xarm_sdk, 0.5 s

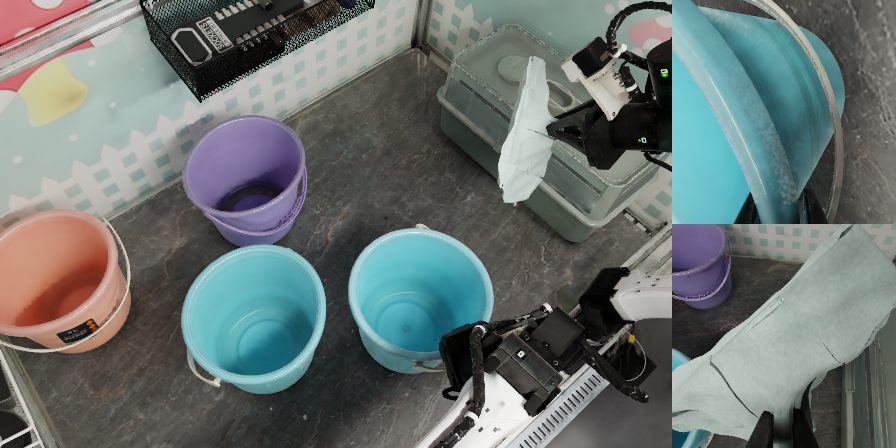R 216 -274 379, 78 11 -62, 14 -99 0, 9. L 108 -10 170, 53 -15 -83, -80 24 -55, 17. Camera 7 286 962, 41 -32 -86, -62 -79 0
right.set_servo_cartesian([216.5, -273.9, 379.3, 180.0, -51.9, 8.0])
right.set_gripper_position(79)
left.set_servo_cartesian([108.2, -10.2, 170.1, -146.3, 0.2, -106.5])
left.set_gripper_position(157)

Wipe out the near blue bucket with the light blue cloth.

right.set_servo_cartesian([217.8, -268.5, 379.6, 180.0, -51.8, 9.1])
right.set_gripper_position(0)
left.set_servo_cartesian([116.6, -12.4, 194.3, -146.5, 0.4, -109.5])
left.set_gripper_position(29)
